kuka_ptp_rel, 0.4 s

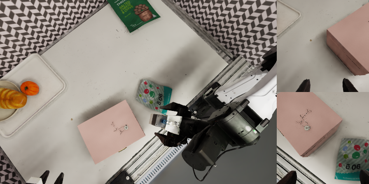R joints 89 67 64 -60 34 46, 99 -43 222, 56 36 -75, 57 -82 3, 81. L joints 49 74 60 -87 51 105, 208 346 196, 50 -60 -62, -76 -64 0, 43. Camera 155 17 752, 13 -13 -98, -67 -74 1

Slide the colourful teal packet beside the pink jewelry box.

R: PTP_REL {A1 -0.15, A2 -0.34, A3 -0.38, A4 0.57, A5 -0.15, A6 -0.60}
R: GRIP(80.0)
L: GRIP(43.9)
